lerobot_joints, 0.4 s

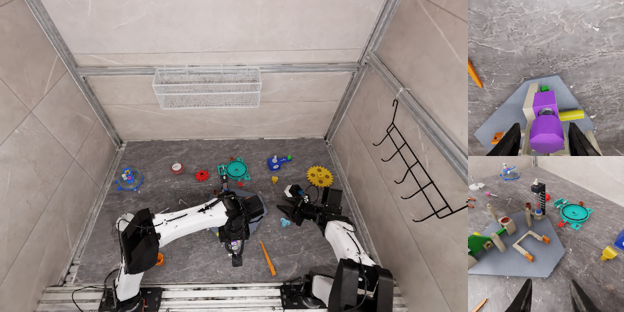R joints -15 69 30 -12 -58 -47, 286 -234 136, 54 73 -41, 81 -59 1, 39. L joints -63 117 97 -71 -1 111, 180 -46 91, 2 0 -100, -9 100 0, 47. Camera -104 -50 896, 64 0 -77, -2 -100 -1
{"right_j1.pos": -15.1, "right_j2.pos": 69.1, "right_j3.pos": 30.3, "right_j4.pos": -12.3, "right_j5.pos": -57.6, "right_j6.pos": -46.9, "right_grip.pos": 42, "left_j1.pos": -62.9, "left_j2.pos": 116.9, "left_j3.pos": 97.3, "left_j4.pos": -70.6, "left_j5.pos": -1.0, "left_j6.pos": 111.4, "left_grip.pos": 51}

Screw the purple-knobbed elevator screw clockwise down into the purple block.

{"right_j1.pos": -15.1, "right_j2.pos": 69.1, "right_j3.pos": 30.3, "right_j4.pos": -12.3, "right_j5.pos": -57.6, "right_j6.pos": -46.9, "right_grip.pos": 43, "left_j1.pos": -63.0, "left_j2.pos": 116.8, "left_j3.pos": 97.4, "left_j4.pos": -71.3, "left_j5.pos": -0.1, "left_j6.pos": 111.6, "left_grip.pos": 52}
